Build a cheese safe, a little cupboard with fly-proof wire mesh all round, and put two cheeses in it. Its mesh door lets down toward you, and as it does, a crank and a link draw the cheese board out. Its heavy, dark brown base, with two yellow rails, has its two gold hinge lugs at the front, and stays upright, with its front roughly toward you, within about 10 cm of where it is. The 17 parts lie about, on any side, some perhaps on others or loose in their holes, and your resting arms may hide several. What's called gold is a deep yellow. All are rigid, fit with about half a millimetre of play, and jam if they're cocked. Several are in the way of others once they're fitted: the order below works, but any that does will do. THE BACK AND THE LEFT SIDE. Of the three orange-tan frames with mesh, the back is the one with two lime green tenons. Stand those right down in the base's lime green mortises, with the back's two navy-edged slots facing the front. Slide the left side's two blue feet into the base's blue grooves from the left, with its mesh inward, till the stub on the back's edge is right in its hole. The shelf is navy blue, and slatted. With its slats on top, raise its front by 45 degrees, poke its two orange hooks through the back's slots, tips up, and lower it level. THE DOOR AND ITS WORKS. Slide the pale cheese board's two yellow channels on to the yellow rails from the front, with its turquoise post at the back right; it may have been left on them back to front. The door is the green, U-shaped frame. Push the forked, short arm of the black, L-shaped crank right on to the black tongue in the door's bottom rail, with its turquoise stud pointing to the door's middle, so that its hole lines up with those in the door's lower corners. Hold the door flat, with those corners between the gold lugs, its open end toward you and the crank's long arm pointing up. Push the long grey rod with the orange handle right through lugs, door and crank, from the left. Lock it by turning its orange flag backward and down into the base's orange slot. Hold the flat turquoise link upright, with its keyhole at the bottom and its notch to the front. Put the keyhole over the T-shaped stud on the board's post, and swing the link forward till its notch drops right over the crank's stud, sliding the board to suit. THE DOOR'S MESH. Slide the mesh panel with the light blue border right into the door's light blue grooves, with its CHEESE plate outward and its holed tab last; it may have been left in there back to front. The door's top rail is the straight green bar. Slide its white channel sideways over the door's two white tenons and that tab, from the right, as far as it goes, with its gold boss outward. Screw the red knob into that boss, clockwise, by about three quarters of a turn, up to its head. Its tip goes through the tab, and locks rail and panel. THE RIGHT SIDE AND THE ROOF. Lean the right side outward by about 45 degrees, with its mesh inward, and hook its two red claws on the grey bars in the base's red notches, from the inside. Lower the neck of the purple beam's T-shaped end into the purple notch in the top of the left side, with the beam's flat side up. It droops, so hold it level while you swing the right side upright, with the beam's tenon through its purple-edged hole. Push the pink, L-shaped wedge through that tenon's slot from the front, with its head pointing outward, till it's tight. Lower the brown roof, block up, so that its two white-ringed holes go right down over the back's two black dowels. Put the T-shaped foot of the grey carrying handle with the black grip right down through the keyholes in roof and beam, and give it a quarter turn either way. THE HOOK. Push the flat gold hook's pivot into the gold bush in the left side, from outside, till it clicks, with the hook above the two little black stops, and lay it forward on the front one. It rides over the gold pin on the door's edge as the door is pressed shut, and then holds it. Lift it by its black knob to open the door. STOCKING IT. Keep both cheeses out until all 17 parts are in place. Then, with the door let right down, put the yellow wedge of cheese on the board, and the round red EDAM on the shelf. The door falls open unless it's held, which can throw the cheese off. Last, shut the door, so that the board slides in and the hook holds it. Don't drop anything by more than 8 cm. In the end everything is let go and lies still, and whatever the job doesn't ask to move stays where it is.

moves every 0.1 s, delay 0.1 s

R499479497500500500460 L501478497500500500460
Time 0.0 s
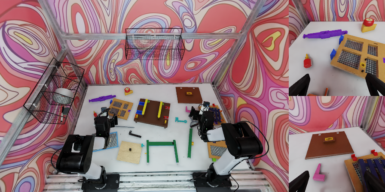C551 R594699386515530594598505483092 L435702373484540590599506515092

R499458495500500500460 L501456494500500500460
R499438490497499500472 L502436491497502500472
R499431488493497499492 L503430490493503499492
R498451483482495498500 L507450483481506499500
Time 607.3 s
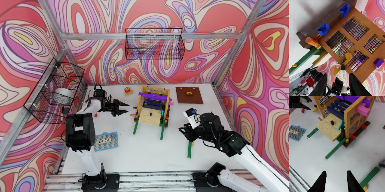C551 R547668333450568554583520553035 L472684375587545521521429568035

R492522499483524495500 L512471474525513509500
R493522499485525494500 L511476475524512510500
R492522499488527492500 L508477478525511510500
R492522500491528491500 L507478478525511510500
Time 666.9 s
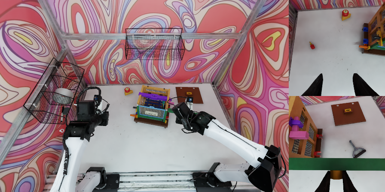C551 R556672355514572568598501479021 L442661349504572570600500495048

hold
R498500499
R497500499
R497500499
R497500500
R497500500
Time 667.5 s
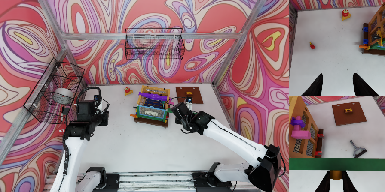C551 R555672355514572568598501479021 L442661349504571570600500495048

R497500500
R498500499
R498500499
R498500499
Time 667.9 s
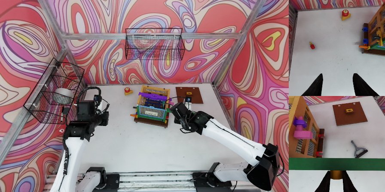C551 R554672356514572568598501479021 L442661349504571570600500495048

R498500499
hold
hold
hold
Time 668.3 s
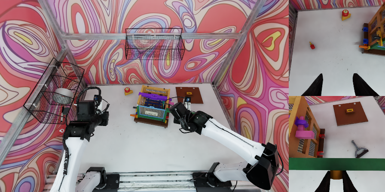C551 R553672356514572568598501479021 L442661349504571570600500495048

hold
R496500500
R492500501500499501490
R489499502
R488499503
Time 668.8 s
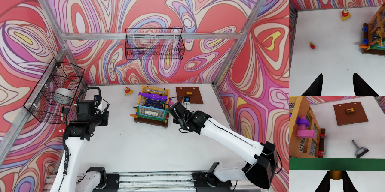C551 R552672356514572568598501479021 L442661349504571570600500495048

R487499503501499502490
R487499503
R487499503
R485499503
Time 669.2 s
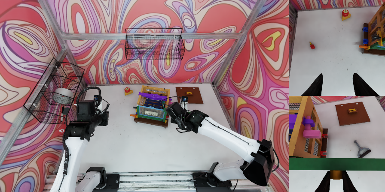C551 R549672356514572568598501480021 L442661349504571570600500495048

R488499503
R489499502
R489499502
R486499503
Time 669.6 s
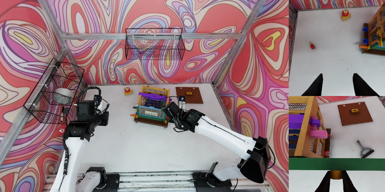C551 R546672357513572568598501480021 L442661349504571570600500495048

R489499502
R489499502
R491499502
R489499502
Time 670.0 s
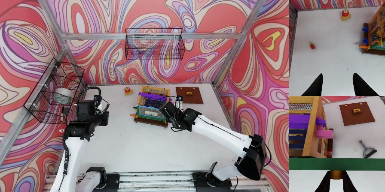C551 R543672358513572568598501480021 L442661349504571570600500495048

R490499502
R491499502500500500490
R491500502
R491500502500501499490
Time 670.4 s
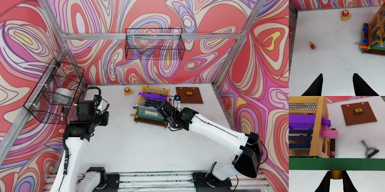C551 R540672358513572568598501480021 L442661349504571570600500495048

R494500502
R498500501
hold
hold
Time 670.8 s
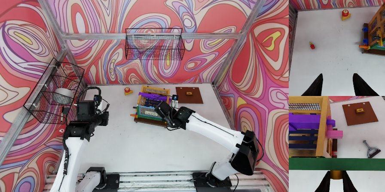C551 R538672359513572568598501480021 L442661349504571570600500495048

hold
R497500501
R493500501500500500490
R489500502501499501490
R487500502
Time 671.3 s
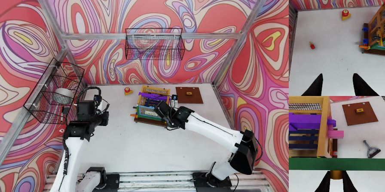C551 R537672359514572568598501479021 L442661349504571570600500495048

R487500502
R485500503
R485500503
R486500503
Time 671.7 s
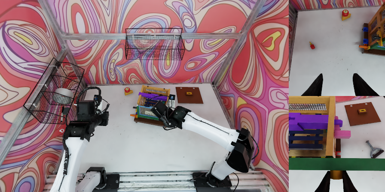C551 R533672360513572568598501480021 L442661349504571570600500495048

R489500502
R489500502
R489500501
R487500502
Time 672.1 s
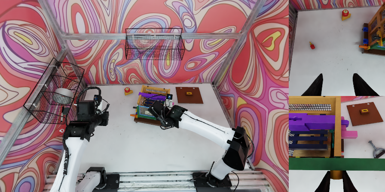C551 R530672360513572568598502480021 L442661349504571570600500495048

R489500501
R490500502
R489500502
R487500502
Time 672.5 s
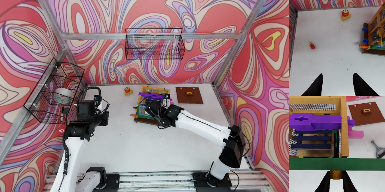C551 R527672361513572568598502480021 L442661349504571570600500495048

R489500501
R490500501
R489501502
R487500502
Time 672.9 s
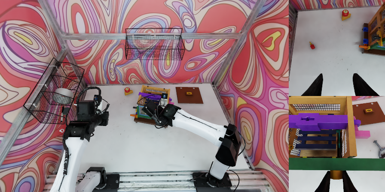C551 R523672361513572568598502480021 L442661349504571570600500495048

R489501502
R490501501
R490501501
R488501502
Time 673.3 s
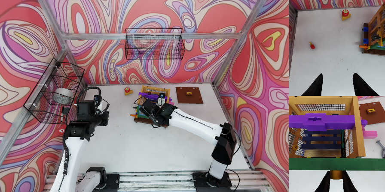C551 R520672362512572568598503480021 L442661349504571570600500495048

R491501501
R491501501
R491501501
R490501502
